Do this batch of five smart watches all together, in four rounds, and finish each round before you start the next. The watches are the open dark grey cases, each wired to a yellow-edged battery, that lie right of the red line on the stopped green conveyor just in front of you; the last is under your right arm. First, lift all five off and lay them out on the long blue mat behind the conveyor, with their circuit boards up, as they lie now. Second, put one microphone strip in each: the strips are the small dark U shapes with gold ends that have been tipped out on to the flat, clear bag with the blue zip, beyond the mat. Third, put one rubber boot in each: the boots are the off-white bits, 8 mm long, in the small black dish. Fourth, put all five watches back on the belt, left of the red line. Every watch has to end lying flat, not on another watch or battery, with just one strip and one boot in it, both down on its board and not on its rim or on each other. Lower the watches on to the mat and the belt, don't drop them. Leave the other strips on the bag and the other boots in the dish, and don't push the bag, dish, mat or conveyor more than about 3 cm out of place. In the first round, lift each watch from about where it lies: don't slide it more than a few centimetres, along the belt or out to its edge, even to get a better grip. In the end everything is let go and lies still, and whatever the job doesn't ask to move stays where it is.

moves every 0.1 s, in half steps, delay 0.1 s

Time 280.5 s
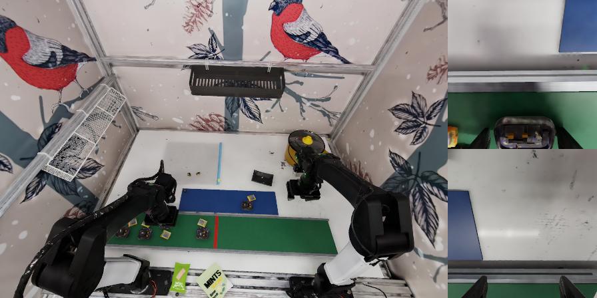C549 R581685341499600500600501496064 L449695318500600498600500495063

L504452504
L526458509
L547466510
L569480512
L581490516
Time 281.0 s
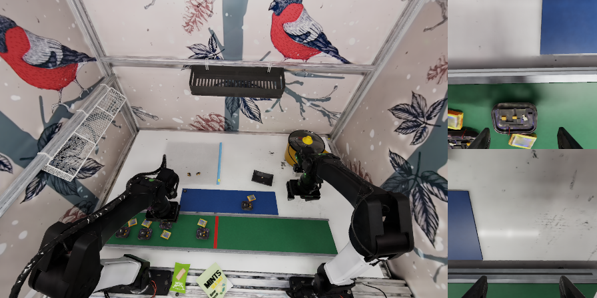C549 R581685341499600500600501496064 L455688321501600501600499493063

L585496520496492500500
L587496521498490500500
L589496525500490500500
L593496525502492498500
L565496521502492498500
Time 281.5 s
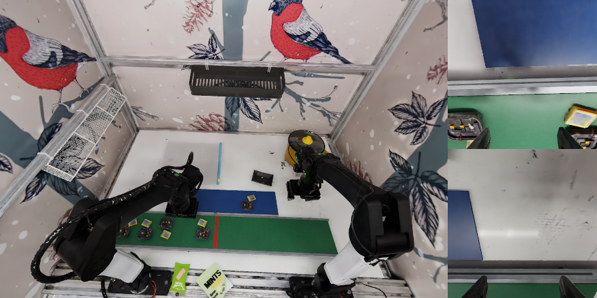C549 R581685341499600500600501496064 L471688324499600499600500492063

L565496519500492498500
L573496520500492500500
L589498523
L567500513
L561500511
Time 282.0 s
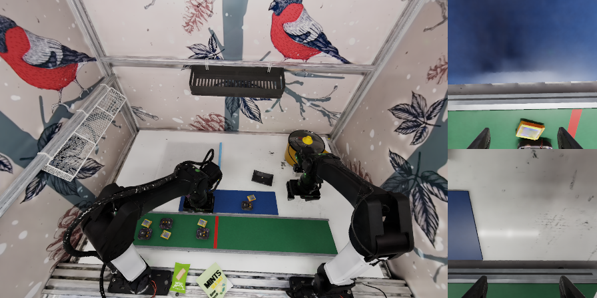C549 R581685341499600500600501496064 L485688329501600501600499494063

L565500511496494502500
L583500518
L565502509
L560504505
L562502505494496504500
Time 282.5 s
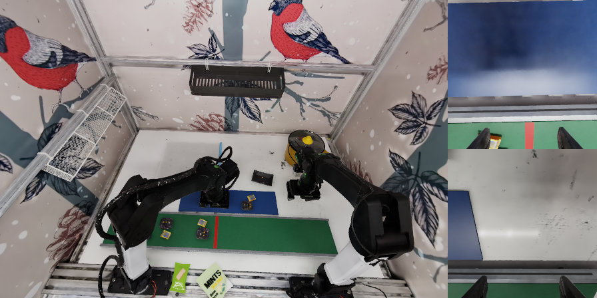C549 R581685341499600500600501496064 L499688333502600501600498495063

L583502512496498504500
L562504503
L558506499494498504500
L558506503494496506500
L579506512494498504500
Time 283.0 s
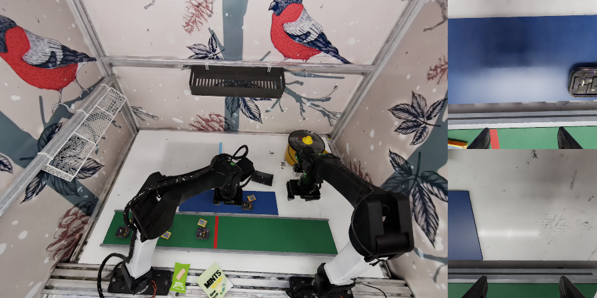C549 R581685341499600500600501496064 L511687336502600501600498495063

L556510503494498504500
L550516493492500506500
L542518492492498508500
L550520499494498506500
L546524496494498506500
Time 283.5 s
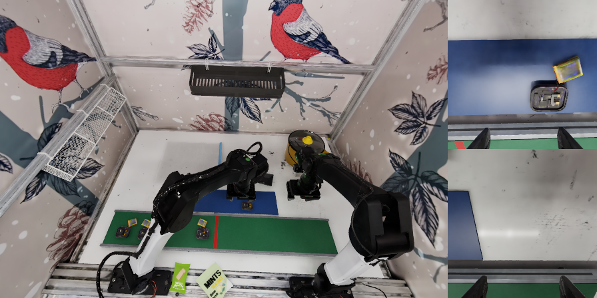C549 R581685341499600500600501496064 L524688341503600502600497496063

L533522488492498508500
L519516487492498508500
L509520485494500506500
L503526486494500506500
L505530486494500506500
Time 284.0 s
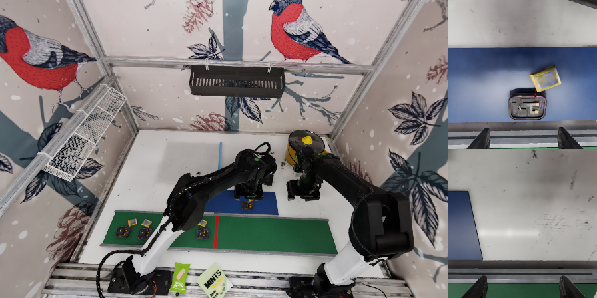C549 R581685341499600500600501496064 L530690342502600502600498496063

L507536486494500506500
L509540487494500506500
L511538489496500504500
L511532489
L512524491
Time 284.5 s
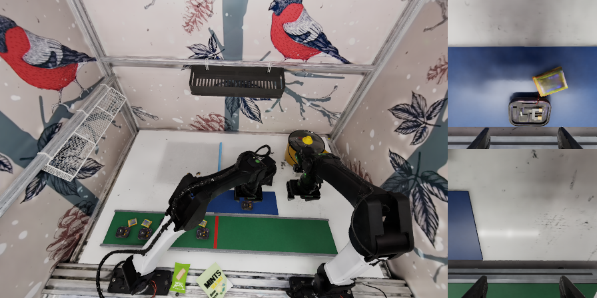C549 R581685341499600500600501496064 L530693342500600500600500496063

L509522489
L505522488
L505522488
L505522488
L503522488
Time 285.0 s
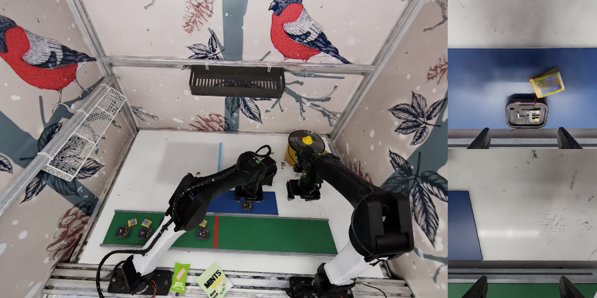C549 R581685341499600500600501496064 L531693342501600500600499496063

L502516492
L500506498
hold
hold
hold
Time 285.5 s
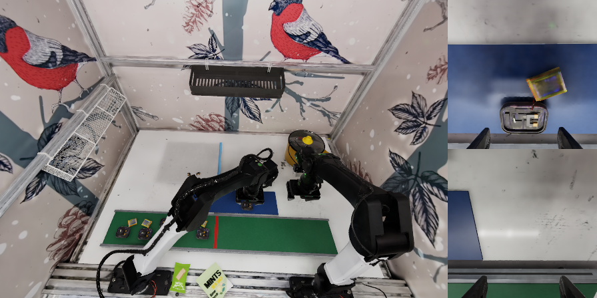C549 R581685341499600500600501496064 L531696341500600500600500496063

L500508500
L502514498
L502520496
L502518498
L504518500
L504518500
L504518498
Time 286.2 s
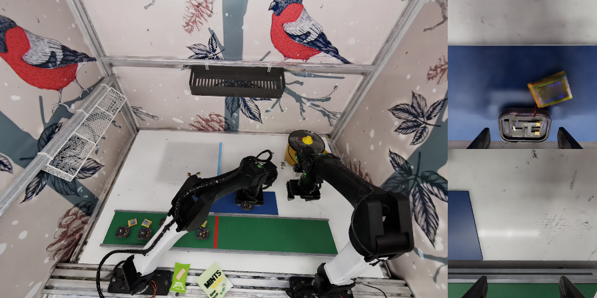C549 R581685341499600500600501496064 L531699341500600500600500496063

L502518498
L502514498
L502510498
L502506498
L502504498
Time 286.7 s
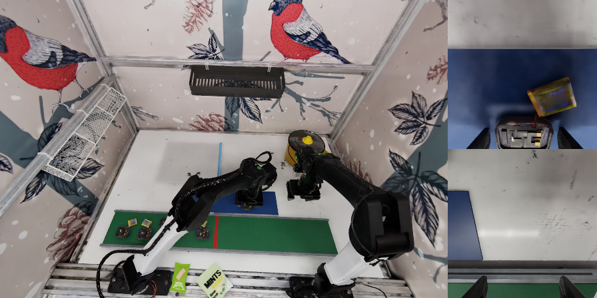C549 R581685341499600500600501496064 L531701341500600500600500496063

L502504498
L500504498
L500504496
hold
hold
hold
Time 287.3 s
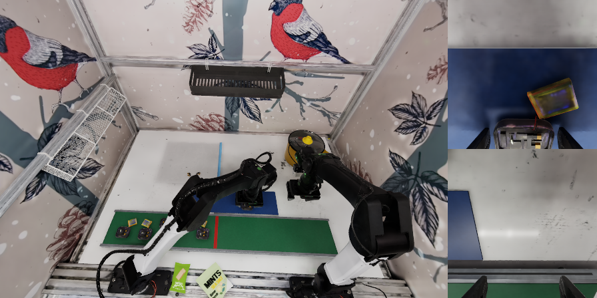C549 R581685341499600500600501496064 L532702340500600499600500496063

hold
hold
L500498502500502500483
L500498502500502500483
L500498502500502500490
hold
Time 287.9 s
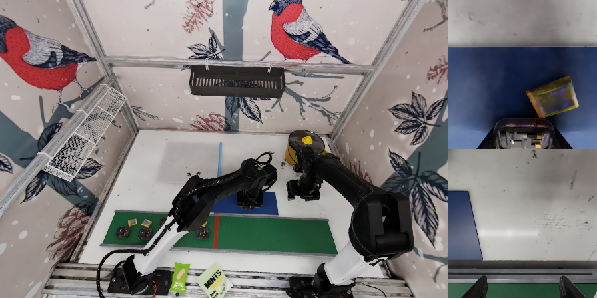C549 R581685341499600500600501496064 L532702340500600499600500496049

hold
hold
L500498502500500500489
hold
hold
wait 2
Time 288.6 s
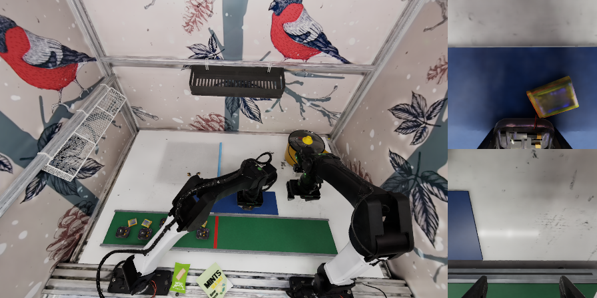C549 R581685341499600500600501496064 L532702340500600499600500496049

L502478500
L500458500
L500432500
L496416498
L481414489
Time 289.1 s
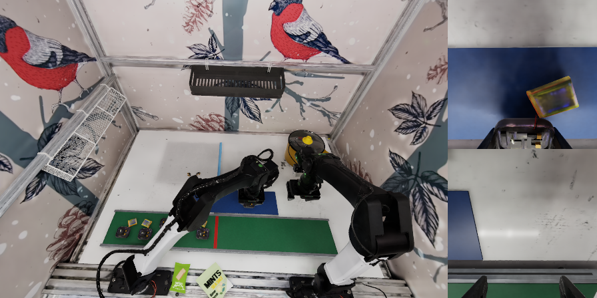C549 R581685341499600500600501496064 L533696341501600500600499496049

L467422480
L436450465494500506490
L420454458
L414454458
L426454472509498487490
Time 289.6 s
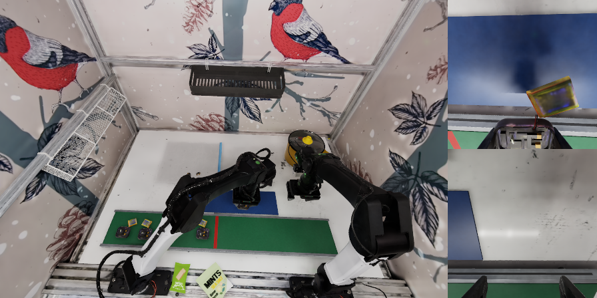C549 R581685341499600500600501496064 L523690334494600495600506495049

L435464483511498485490
L433476481511498487490
L458480492509500487490
L455482490509500487490
L449482487509500487490
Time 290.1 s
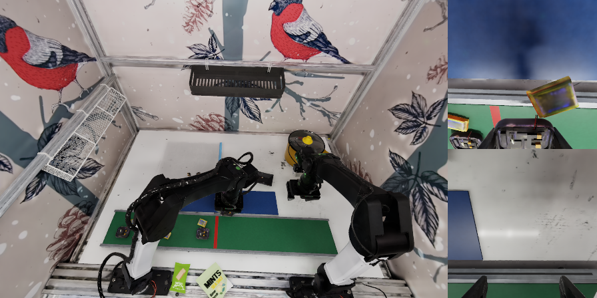C549 R581685341499600500600501496064 L509687328495600495600505495049

L429484476509498489490
L449478485510498491490
L453480486509498489490
L447486485510500491490
L422494472506500494490
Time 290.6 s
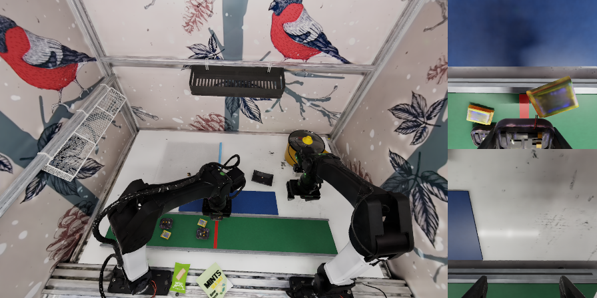C549 R581685341499600500600501496064 L496687322497600497600503495049

L441488483506498494490
L447486485508500492490
L443490479508500494490
L422496466506500496490
L443492477506500496490
